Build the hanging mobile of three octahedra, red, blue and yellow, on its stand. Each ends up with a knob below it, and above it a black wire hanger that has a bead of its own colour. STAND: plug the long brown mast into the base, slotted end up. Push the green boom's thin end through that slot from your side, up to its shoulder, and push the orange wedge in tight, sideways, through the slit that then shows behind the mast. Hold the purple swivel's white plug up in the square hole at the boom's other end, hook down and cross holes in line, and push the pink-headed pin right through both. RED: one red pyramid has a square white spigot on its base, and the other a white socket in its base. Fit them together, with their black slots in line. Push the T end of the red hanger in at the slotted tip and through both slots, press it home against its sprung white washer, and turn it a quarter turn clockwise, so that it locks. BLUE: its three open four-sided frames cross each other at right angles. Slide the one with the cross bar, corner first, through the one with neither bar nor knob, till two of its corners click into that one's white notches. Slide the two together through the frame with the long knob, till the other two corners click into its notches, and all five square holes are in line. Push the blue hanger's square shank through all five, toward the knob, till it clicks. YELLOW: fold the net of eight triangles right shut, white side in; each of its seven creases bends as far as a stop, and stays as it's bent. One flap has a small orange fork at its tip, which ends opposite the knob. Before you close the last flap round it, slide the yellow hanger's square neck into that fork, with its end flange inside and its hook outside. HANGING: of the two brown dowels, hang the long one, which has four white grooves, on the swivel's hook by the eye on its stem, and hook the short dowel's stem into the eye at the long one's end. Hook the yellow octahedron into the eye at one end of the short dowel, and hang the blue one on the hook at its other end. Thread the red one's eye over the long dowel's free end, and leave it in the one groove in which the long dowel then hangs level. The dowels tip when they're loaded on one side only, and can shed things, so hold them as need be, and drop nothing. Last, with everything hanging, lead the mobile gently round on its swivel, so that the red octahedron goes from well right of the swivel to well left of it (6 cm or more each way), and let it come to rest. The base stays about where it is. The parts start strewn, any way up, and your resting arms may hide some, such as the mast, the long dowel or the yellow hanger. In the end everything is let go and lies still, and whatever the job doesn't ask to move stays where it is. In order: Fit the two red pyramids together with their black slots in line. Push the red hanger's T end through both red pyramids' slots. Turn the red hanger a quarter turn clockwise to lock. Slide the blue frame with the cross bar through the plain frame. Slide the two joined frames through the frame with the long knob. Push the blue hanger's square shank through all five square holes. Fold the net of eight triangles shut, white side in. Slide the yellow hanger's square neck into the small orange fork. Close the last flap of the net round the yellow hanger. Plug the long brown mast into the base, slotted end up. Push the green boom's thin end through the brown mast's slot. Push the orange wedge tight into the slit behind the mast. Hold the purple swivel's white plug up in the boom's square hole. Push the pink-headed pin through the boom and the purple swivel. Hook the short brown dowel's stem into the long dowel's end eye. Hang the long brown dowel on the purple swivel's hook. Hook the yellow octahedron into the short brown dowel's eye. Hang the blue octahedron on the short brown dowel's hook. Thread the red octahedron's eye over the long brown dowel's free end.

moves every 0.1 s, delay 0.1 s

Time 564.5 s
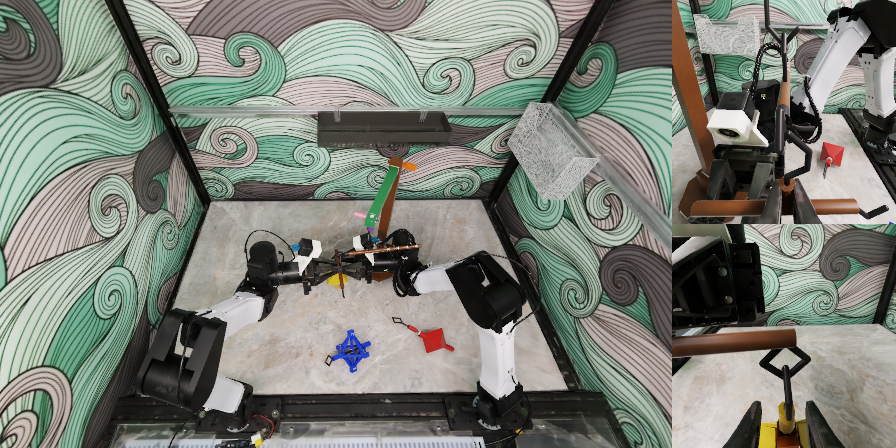C549 R498676370400503498498503600032 L503658356599501513513499401010

R523503501
R528504501
R531506499
R531505498
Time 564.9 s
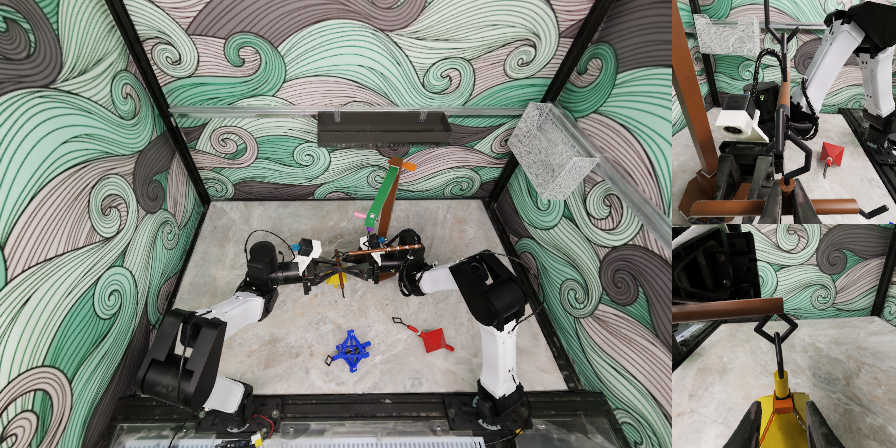C549 R505680372400505499499505600032 L503658356599501513513499401010

R533508497504499501500
R534512497504498501500
R534518496504498499500
R533523495504499498500
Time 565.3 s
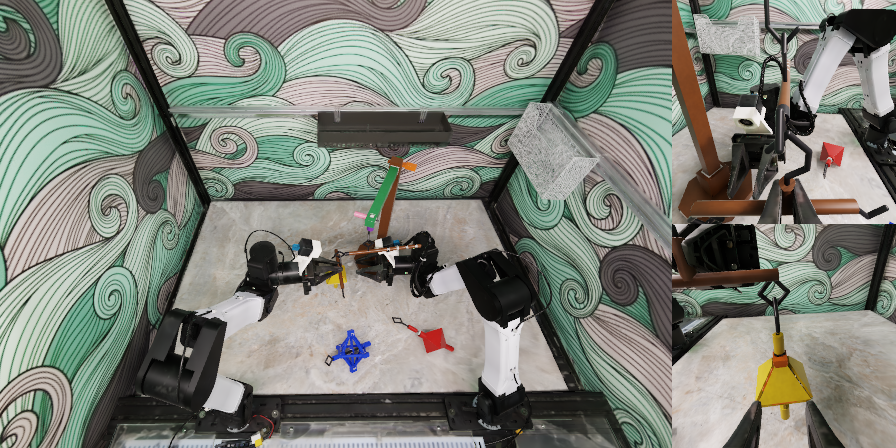C549 R515683372400504499500505600032 L503658356599501513513499401010

R530522492504500495500
R527520489503501492500
R525515481503500489500
R525507474504500488500
